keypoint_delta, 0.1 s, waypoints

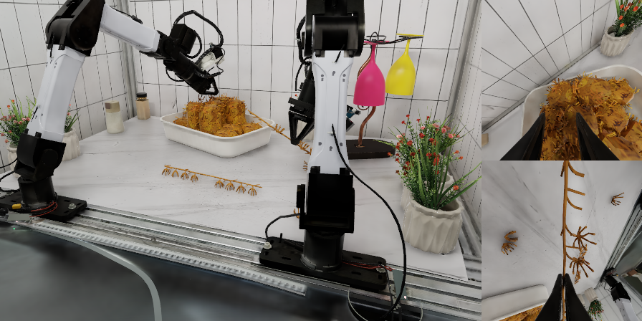R 131 274 821, -33 92 -19, -47 -34 -82, 3. L -97 217 1164, 53 59 61, 58 27 -77, 41. Camera 385, 0 37 93, 100 1 0

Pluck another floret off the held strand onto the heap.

R499500500499499496503502503 L508484483504495505496490509
